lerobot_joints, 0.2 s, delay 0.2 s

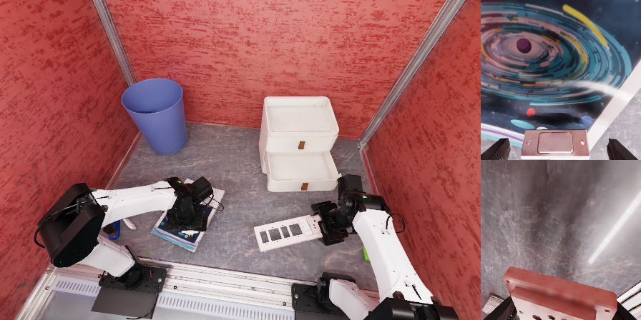R joints -2 63 48 -66 -13 69, 191 -274 127, 17 21 -96, -92 -31 -23, 70. L joints -40 86 48 -53 2 -44, 169 156 48, -4 0 -100, 7 -100 0, 79. Camera -114 -32 821, 62 4 -78, 10 -99 2
{"right_j1.pos": -1.9, "right_j2.pos": 62.5, "right_j3.pos": 48.1, "right_j4.pos": -65.9, "right_j5.pos": -12.9, "right_j6.pos": 69.2, "right_grip.pos": 79, "left_j1.pos": -39.7, "left_j2.pos": 86.1, "left_j3.pos": 47.6, "left_j4.pos": -53.1, "left_j5.pos": 2.2, "left_j6.pos": -44.1, "left_grip.pos": 89}

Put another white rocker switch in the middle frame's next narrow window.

{"right_j1.pos": -1.9, "right_j2.pos": 62.5, "right_j3.pos": 48.1, "right_j4.pos": -65.9, "right_j5.pos": -12.9, "right_j6.pos": 69.2, "right_grip.pos": 61, "left_j1.pos": -39.7, "left_j2.pos": 86.4, "left_j3.pos": 46.6, "left_j4.pos": -52.2, "left_j5.pos": 2.0, "left_j6.pos": -43.9, "left_grip.pos": 89}
